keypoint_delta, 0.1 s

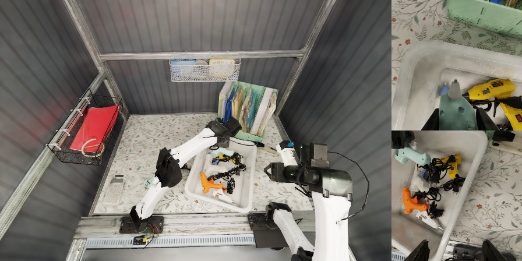R 300 607 292, -25 82 51, 97 24 8, 53. L 102 710 513, 1 86 50, 99 5 -9, 39. Camera 875, -2 77 64, 100 2 0

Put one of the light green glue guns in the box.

R500500500496499500504501501 L504570505449494511527496502
